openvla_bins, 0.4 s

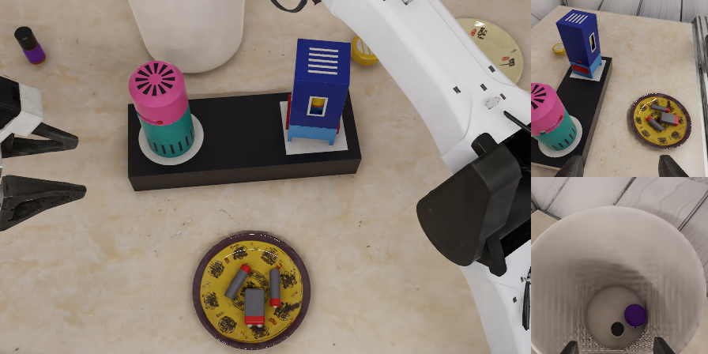R -62 -287 646, -48 -38 79, 83 -50 26, 50. L -191 -10 541, 85 -1 53, 27 87 -41, 49. Camera 745, 2 -42 -91

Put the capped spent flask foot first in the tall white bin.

133 133 121 122 131 126 135 128 128 128 128 128 128 137
